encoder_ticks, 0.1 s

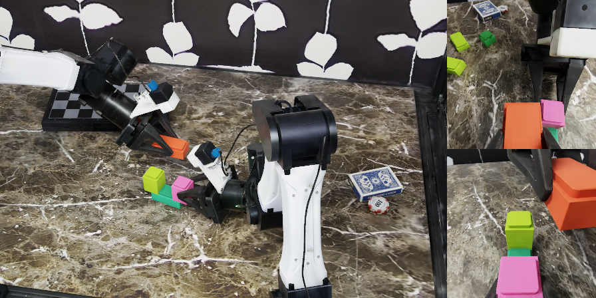R joints 21 110 25 58 -53 -22, 281 -62 43, 24 93 -27, 97 -25 -1, 31. L joints -28 113 80 -30 51 58, 330 -19 112, -12 -83 -55, -99 14 0, 31. Camera -565 -276 937, 73 12 -67, 16 -99 0
2284,3297,2330,2705,1441,1795,31,1726,3338,2957,1709,2625,2702,31

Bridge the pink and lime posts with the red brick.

2284,3297,2330,2705,1441,1795,0,1735,3308,2916,1638,2671,2808,0
